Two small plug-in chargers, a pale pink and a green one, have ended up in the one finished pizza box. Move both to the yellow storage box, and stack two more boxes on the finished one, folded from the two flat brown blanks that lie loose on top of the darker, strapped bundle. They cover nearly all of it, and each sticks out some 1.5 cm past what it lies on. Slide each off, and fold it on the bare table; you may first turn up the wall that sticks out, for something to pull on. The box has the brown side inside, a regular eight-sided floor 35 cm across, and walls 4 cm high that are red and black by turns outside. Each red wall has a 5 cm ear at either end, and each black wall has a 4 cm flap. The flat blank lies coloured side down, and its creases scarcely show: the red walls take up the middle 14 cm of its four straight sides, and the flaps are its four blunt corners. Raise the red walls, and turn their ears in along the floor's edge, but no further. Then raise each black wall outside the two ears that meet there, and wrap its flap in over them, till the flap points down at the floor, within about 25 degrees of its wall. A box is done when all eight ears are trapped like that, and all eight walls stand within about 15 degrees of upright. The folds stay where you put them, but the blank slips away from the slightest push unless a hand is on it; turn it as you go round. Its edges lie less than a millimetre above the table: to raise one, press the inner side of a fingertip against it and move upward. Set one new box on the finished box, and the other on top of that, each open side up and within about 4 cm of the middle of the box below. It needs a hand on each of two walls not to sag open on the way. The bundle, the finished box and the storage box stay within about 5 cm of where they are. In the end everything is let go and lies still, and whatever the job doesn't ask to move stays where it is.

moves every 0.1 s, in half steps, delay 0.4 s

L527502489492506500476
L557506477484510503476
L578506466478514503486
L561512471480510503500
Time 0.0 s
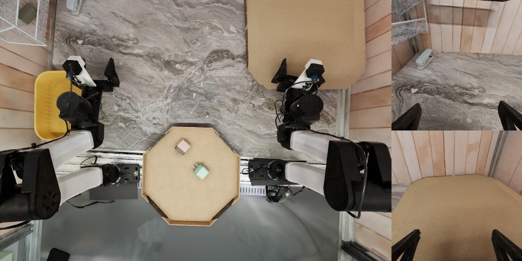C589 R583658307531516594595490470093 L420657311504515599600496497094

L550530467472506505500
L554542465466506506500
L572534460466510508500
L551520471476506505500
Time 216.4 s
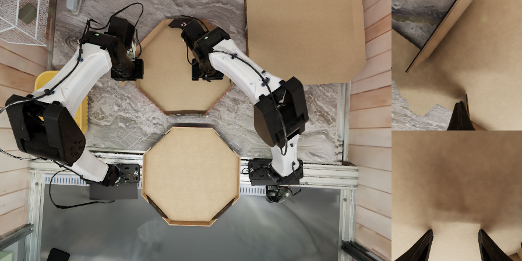C589 R509681307511599499599489508059 L444679305498600502600502497000

R496526500 L446480507
R496526500 L426476508
R496526500 L417482524
R496526500 L426490540
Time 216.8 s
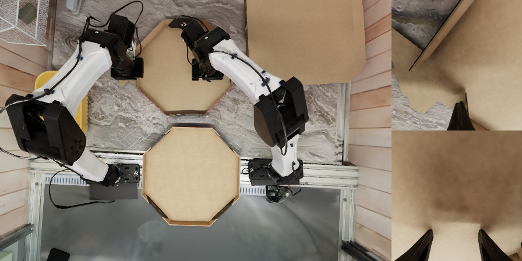C589 R509681307511599499599489508059 L444678305497600501600503497000

R496526500 L437496555504506498500
R496526500 L460502544502506498500
R496526500 L483502551
R496526500 L501494566
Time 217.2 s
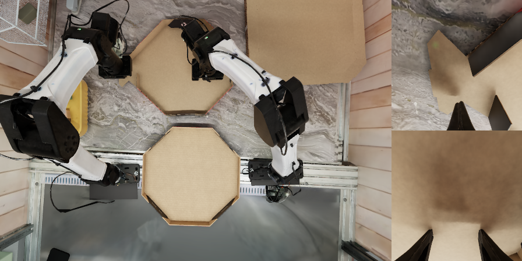C589 R509681307511599499599489508059 L431677307497600500600503501000

R496526500 L507488592
R496526500 L505490564
R496526500 L518494547
R496526500 L534496542
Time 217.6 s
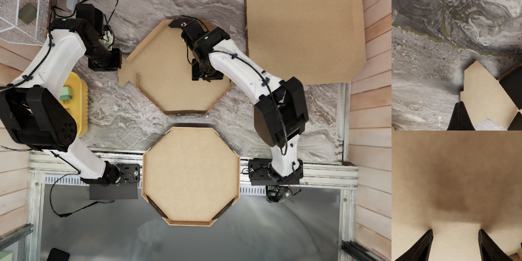C589 R509681307511599499599489508059 L425679316497600501600503499000

R496526500 L543496552
R496526500 L553488513
R496526500 L556478467494498500500
R496526500 L557466441494496500500
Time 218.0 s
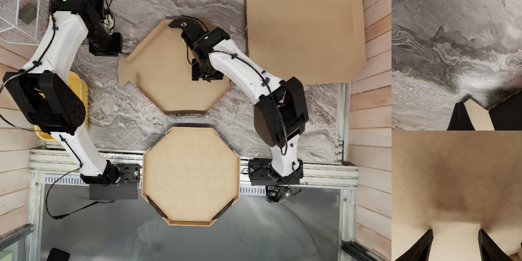C589 R509681307511599499599489508059 L426679329497600503600503499000

R496526500 L559448441
R496526500 L558440451508496498500
R496526500 L558448457512496497500
R496526500 L544468468512494497500
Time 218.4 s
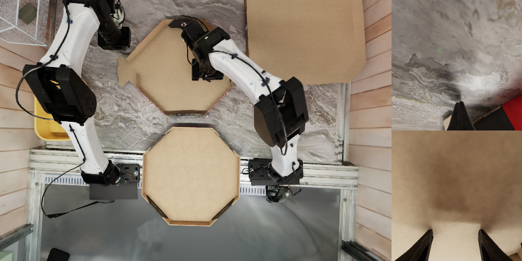C589 R509681307511599499599489508059 L434682328497600497600503497000

R496526500 L535486480510494497500
R496526500 L520490495510494497500
R496526500 L510486505510494497500
R496526500 L508476510512496497500
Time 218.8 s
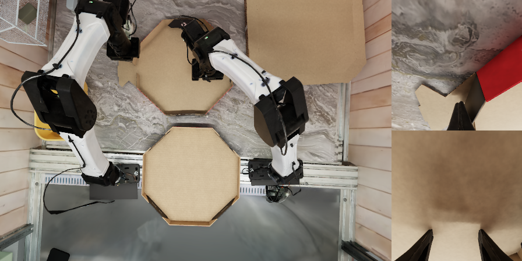C589 R509681307511599499599489508059 L442678318497600497600503496000

R496526500 L508470510512498497500
R496526500 L480462501510498493500
R496526500 L452452494510498492500
R496526500 L435446491509498490500
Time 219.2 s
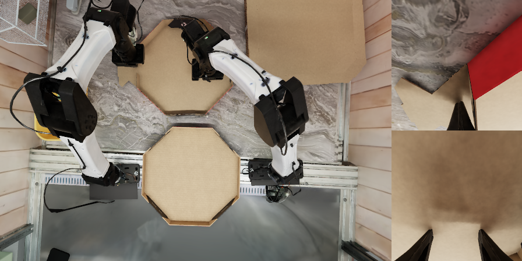C589 R509681307511599499599489508059 L444681317496600497600503497000

R496526500 L435450487511498489540
R496526500 L451464480509500490540
R496526500 L479474483508504492531
R496526500 L500490494508504492538
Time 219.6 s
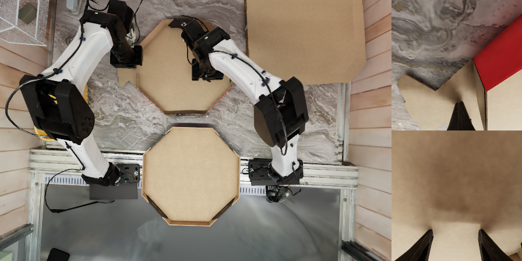C589 R509681307511599499599489508059 L439679314498600497600502498000

R496526500 L510500505510504493535
R496526500 L512504505510502495519
R496526500 L510494507510502495500
R496526500 L511492511510500495500
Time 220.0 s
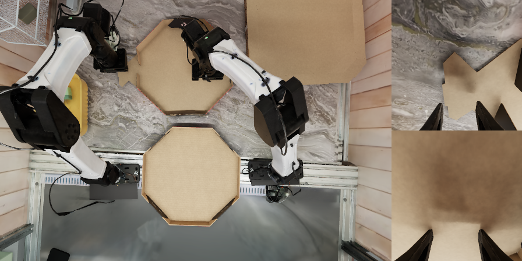C589 R509681307511599499599489508059 L431678311500600497600500500056

R496526500 L511492511510500495500
R496526500 L510496509508500496500
R496526500 L508500508508500496500
R496526500 L508502508506500496500
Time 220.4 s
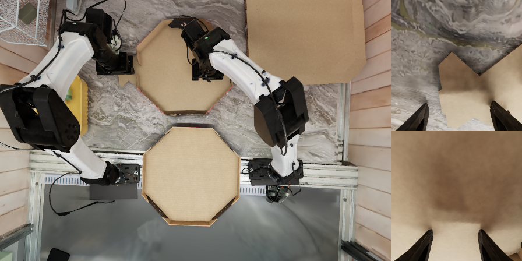C589 R509681307511599499599489508059 L431681310501600497600499499075

R496526500 L508506508506500496500
R496526500 L508506508506500496500
R496526500 L508506508506500496500
R496526500 L508506506
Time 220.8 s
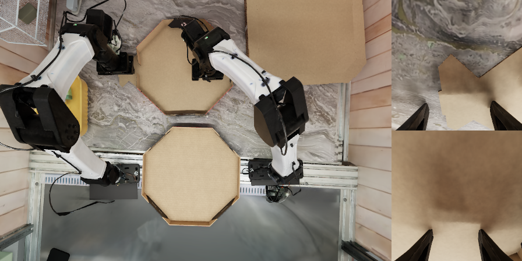C589 R509681307511599499599489508059 L431682310501600499600499499075

R496526500 L508506506
R496526500 L508506506
R496526500 L508506506
R496526500 L508506506
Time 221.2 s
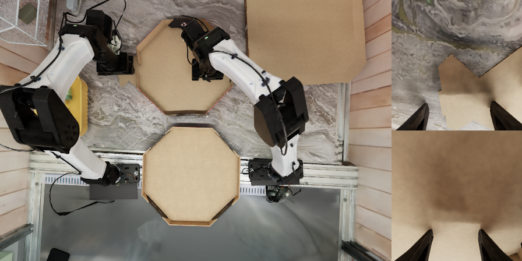C589 R509681307511599499599489508059 L431682310501600499600499499075

R496526500 L508506506
R496526500 L508506506
R496526500 L508506506
R496526500 L508506506
R496526500 L508506506
R496526500 L508506506
R492526500 L516504507
R490526501 L522500507
R490526501 L526502507
R492526502 L530504506502500498500
R494526502 L528506509504500498495
R494526502 L522508507502500500495
R494526502 L516508505500498500491
R494526502 L514508503500498500494
R494526502 L514508503500498500491
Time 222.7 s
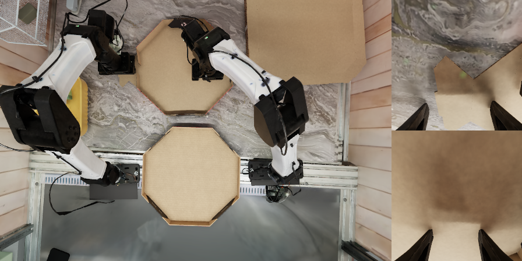C589 R509681307511599499599489508059 L433682311501600501600499498074

R494526502 L512510503500498500494
R494526502 L514510503500498500490
R494526502 L518510503500500500493
R494526502 L516510503500500500490
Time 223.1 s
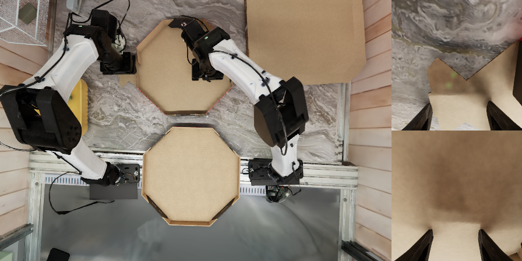C589 R509681307511599499599489508059 L434682311500600501600500498065

R494526502 L516510503500500500493
R494526502 L518510503500500504493
R494526502 L520510503500502508500
R494526502 L520506503499502520500
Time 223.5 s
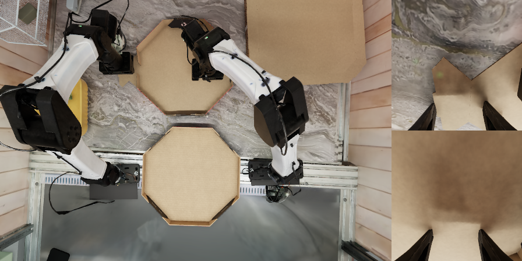C589 R509681307511599499599489508059 L432682311498600501600502499055

R494526502 L522502503500502530500
R494526502 L520502503498500538500
R494526502 L520502503500500540500
R494526502 L520506503499500514500
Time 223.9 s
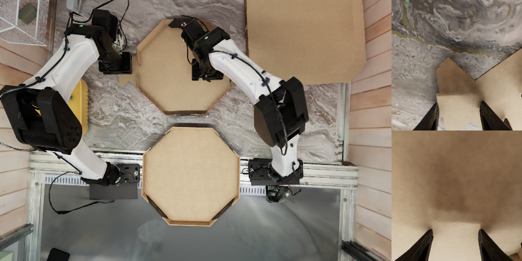C589 R509681307511599499599489508059 L432682311492600502600508500050

R494526502 L520512503499500488500
R494526502 L518518503500498464517
R494526502 L516522503499498448517
R494526502 L526520501499500444510
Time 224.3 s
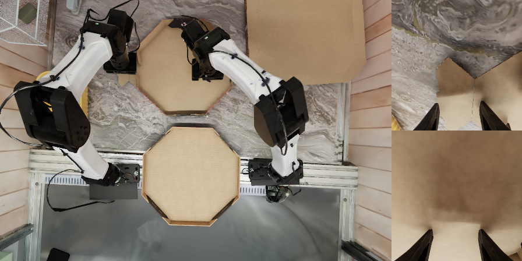C589 R509681307511599499599489508059 L433680311471596501596529498049

R494526502 L536518502501504448500
R494526502 L538512504502504464485
R494526502 L544508504503504476485
R494526502 L544492504503504480489
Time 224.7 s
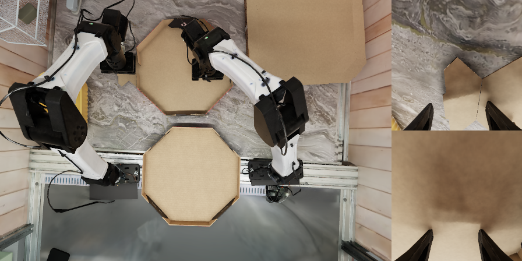C589 R509681307511599499599489508059 L430681311485599500599515501064

R494526502 L538480504501504482500
R494526502 L542464502503504474500
R494526502 L548448502502502464500
R494526502 L554442503502502456495
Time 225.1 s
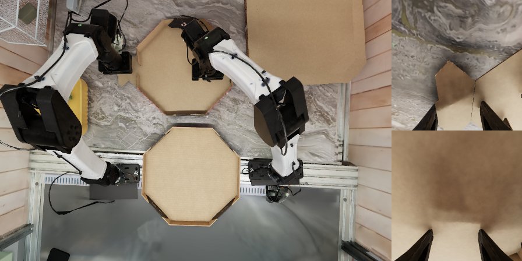C589 R509681307511599499599489508059 L432682311497600501600503501050

R494526502 L560436503504502454495
R494526502 L562444503504502464488
R494526502 L562456503505504476490
R494526502 L554472503504504492484
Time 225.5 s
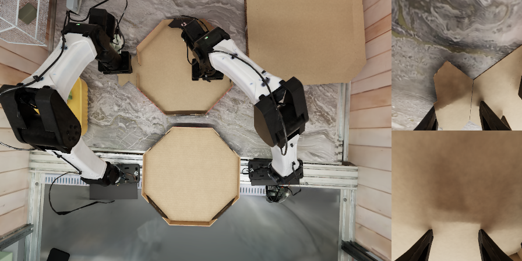C589 R509681307511599499599489508059 L432681311502600499600498501047

R494526502 L536486504505504512489
R494526502 L510496505505500522482
R494526502 L490506508505498528487
R494526502 L486506509503496520485
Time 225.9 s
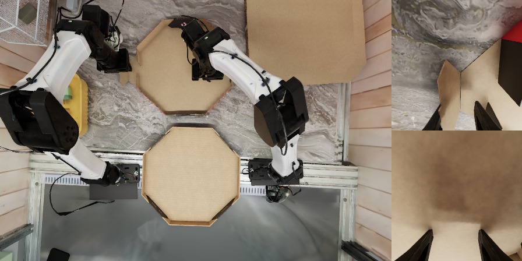C589 R509681307511599499599489508059 L437678311511599499599489499032

R494526502 L488506509503496512492
R494526502 L492504506502496506490
R494526502 L504504506502498500495
R494526502 L510504505
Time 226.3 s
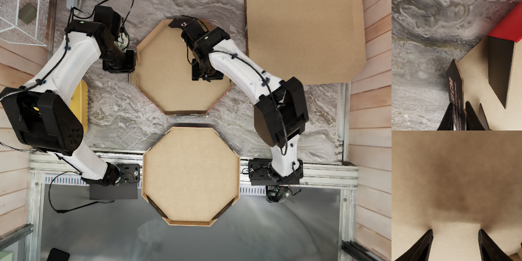C589 R509681307511599499599489508059 L438678311500600500600500498010

R494526502 L510504505
R494526502 L510504505
R494526502 L512488505501500514499
R492526502 L512472505502500530499
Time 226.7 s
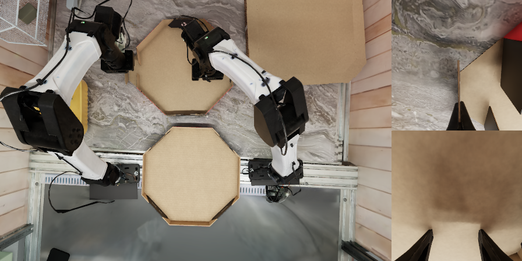C589 R509681307511599499599489508059 L436678311496600501600504499001

R494526502 L520458505500502544499
R494526502 L528446503500500548499
R492526500 L532452500502500546499
R492526500 L534462496502498542499
R492526500 L524478495501498528527
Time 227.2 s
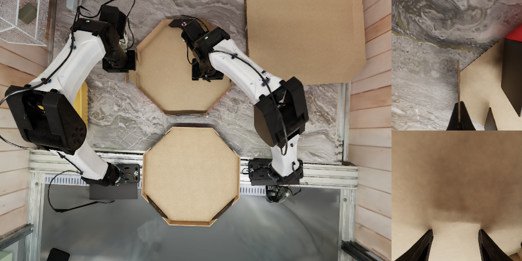C589 R509681307511599499599489507059 L437677311484599500599516499001

R492526500 L516486497501498516527
R492526500 L508490496500498506520
R492526500 L490484499500496506500
R492526500 L488482499500496506500
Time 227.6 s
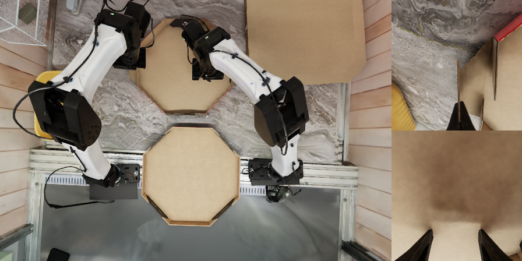C589 R509681307511599499599489507059 L442672312463593501593537498007

R492526500 L488482499500496506500
R492526500 L488486499500496506500
R492526500 L488492497499498490518
R492526500 L492498496499500472518
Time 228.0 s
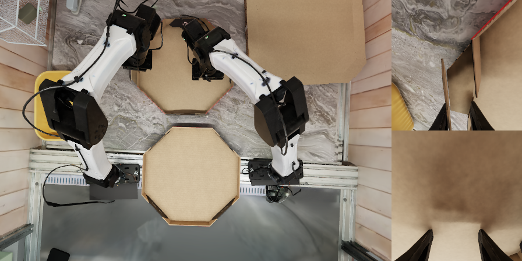C589 R509681307511599499599489507059 L445673312463593502593537497027

R492526500 L500508498500500456529
R492526500 L506510502503502446519
R492526500 L520526509509504443511
R492526500 L531544512511506445500
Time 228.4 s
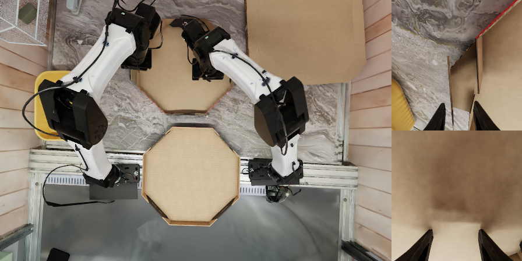C589 R509681307511599499599489507059 L444673311464593500593536498044

R492526500 L533538514512506457500
R492526500 L535522518512506469500
R492526500 L535506522513506479500
R492526500 L545494520511506483500
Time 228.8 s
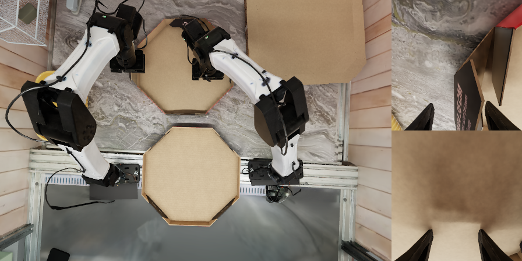C589 R509681307511599499599489507059 L441679309484599496599516501063

R492526500 L549486516509506488500
R492526500 L547482510507506490500
R492524500 L547476510507504490493
R492524500 L538476506506502492493
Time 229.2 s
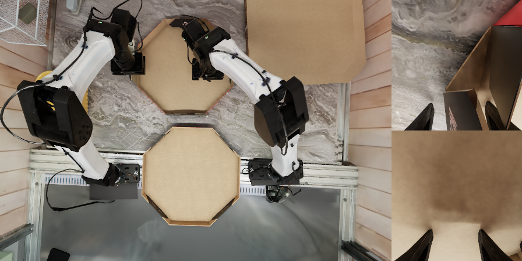C589 R509681307511599499599489507059 L442681310493600498600507501063

R492524500 L534474504504500492495
R492524500 L536476504504502492500
R492524500 L536476504504502492500
R492524500 L536482502504502492500
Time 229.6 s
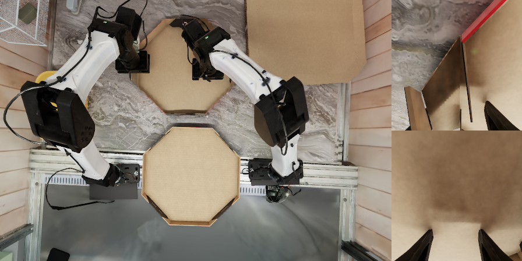C589 R509681307511599499599489507059 L446680311494600500600506500057

R492524500 L536486502502502492500
R492524500 L532490502502502492500
R492524500 L528492503502502492500
R492524500 L524498501502502494500
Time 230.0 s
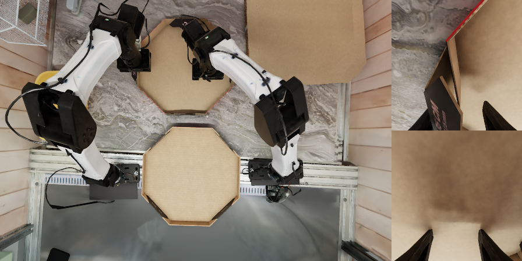C589 R509681307511599499599489507059 L449677311494600500600506500057

R492524500 L520500499502504494500
R492524500 L520500499500504494500
R492524500 L520500499500504492500
R492524500 L518500501500504494500
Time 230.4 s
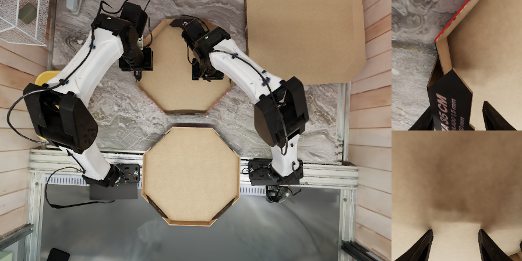C589 R509681307511599499599489507059 L451676312494600501600506500057

R492524500 L514500501502502494500
R492524500 L508500502
R492524500 L504500502
R492524500
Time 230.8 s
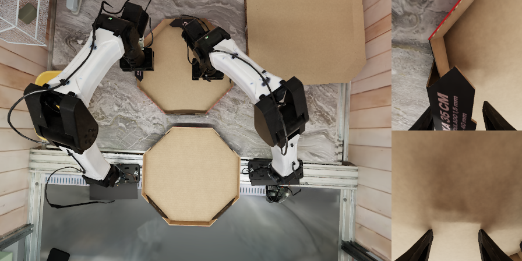C589 R509681307511599499599489507059 L452676311496600501600504500057

R492524500
R492524500
R492524500
R492524500
